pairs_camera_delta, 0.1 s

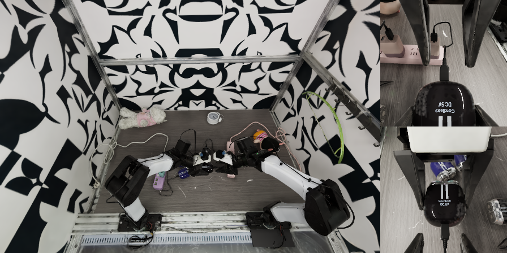R 143 205 818, -75 36 55, 9 -77 63, 39. L 85 219 848, 87 37 33, -8 76 -64, 57. Camera 901, 0 -62 -78

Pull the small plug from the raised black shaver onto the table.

R: position x=-2 y=-2 z=+5 rotation rx=+0.5 ry=+0.8 rz=-0.2 grip=-1 | L: position x=+2 y=-6 z=-8 rotation rx=+1.0 ry=+2.0 rz=-0.8 grip=-17
